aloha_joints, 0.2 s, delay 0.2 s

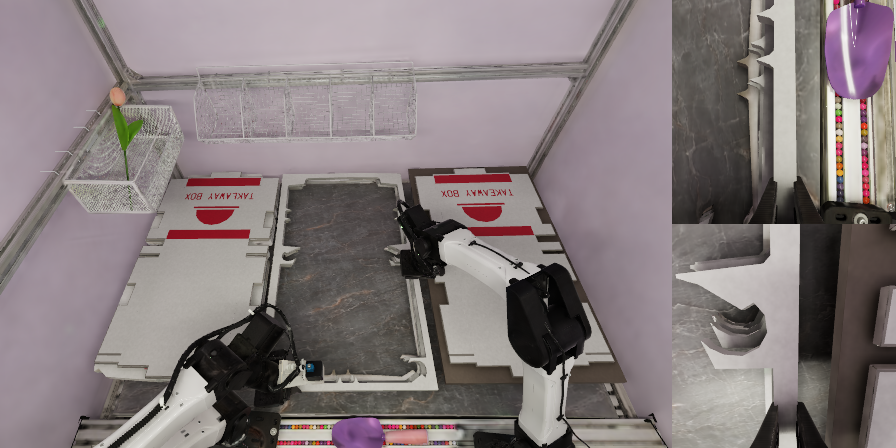R joints 31 117 89 -49 5 24, 385 -95 52, 23 4 -97, 10 -100 -1, 13. L joints -33 38 25 -58 23 47, 78 175 65, 2 -48 -88, -99 -10 3, 12. Camera -93 46 876, 60 8 -79, 9 -100 -3
[-0.572, 0.661, 0.432, -1.014, 0.397, 0.818, 0.13, 0.540, 2.039, 1.545, -0.852, 0.083, 0.417, 0.14]

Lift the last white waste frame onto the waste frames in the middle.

[-0.556, 0.702, 0.414, -0.955, 0.362, 0.860, 0.00, 0.545, 2.065, 1.559, -0.829, 0.111, 0.427, 0.00]
